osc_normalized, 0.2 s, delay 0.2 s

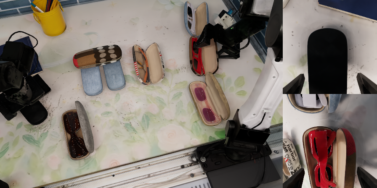R 340 -364 50, 29 46 -84, -27 -80 -53, 89. L 301 242 36, 30 17 -94, 50 -87 1, 89. Camera -143 -11 694, 50 -12 -86, -25 -97 -1

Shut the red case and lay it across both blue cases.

[0.001, 0.004, -0.001, 0.003, 0.000, -0.004, -0.99, -0.001, -0.002, 0.000, 0.000, 0.004, 0.000, -1.00]
